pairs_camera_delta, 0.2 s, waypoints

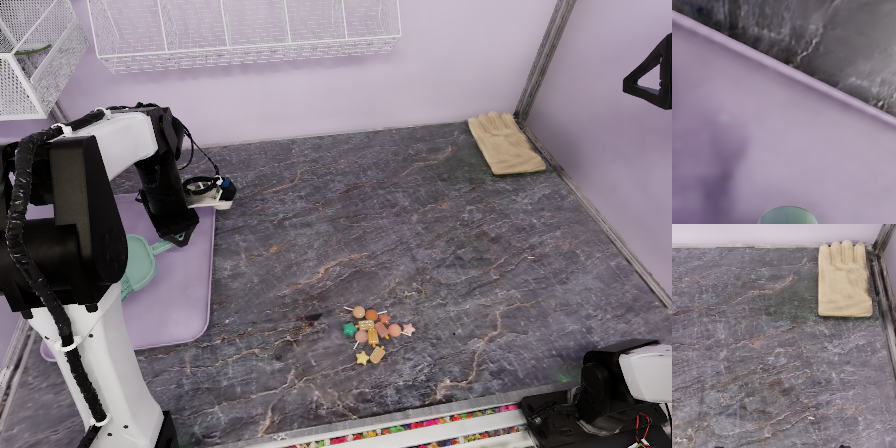R 340 -152 419, -12 -14 98, 99 -12 10, 47. L -289 23 723, -11 63 77, 56 68 -48, 18. Camera 628, 0 -66 -75

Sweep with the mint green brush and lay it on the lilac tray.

R: position x=+0 y=+0 z=+0 grip=+1 | L: position x=-2 y=+43 z=+20 rotation rx=-4.9 ry=-0.4 rz=-0.6 grip=-18
